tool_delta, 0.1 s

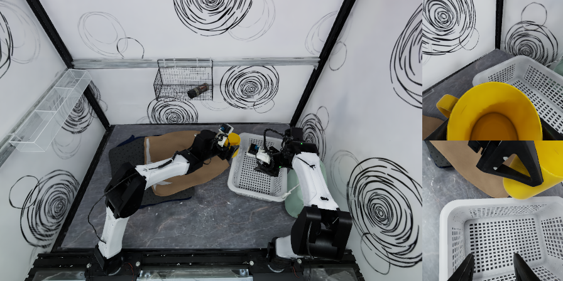R 192 677 445, -51 78 36, 34 -19 92, 44. L 84 676 563, 71 32 63, 67 0 -75, 79. Camera 881, 0 76 65, 100 0 0

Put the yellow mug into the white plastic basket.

R533558499498497524499 L500500500500500500459
